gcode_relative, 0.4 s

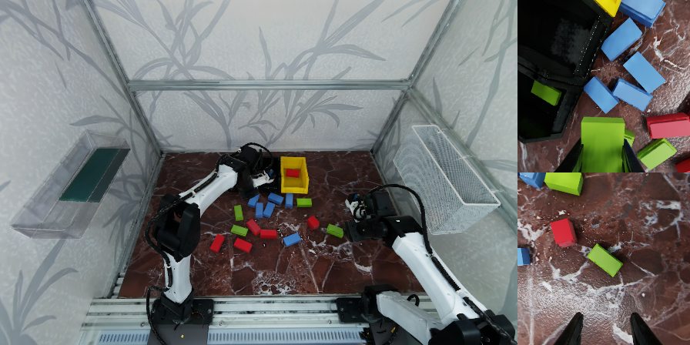R 231 -275 138, 41 9 -91, 22 -98 0, 41. L 394 84 135, 27 -18 -94, -91 -38 -19, 31. Camera -122 55 884, 64 0 -77, -1 -100 0

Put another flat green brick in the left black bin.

T1 G91 G1 X0.0 Y0.0 Z0.0 A0.0 B0.0 C0.0 S39.6
T2 G91 G1 X98.6 Y23.1 Z-7.9 A1.9 B-4.8 C-0.1 S0.0
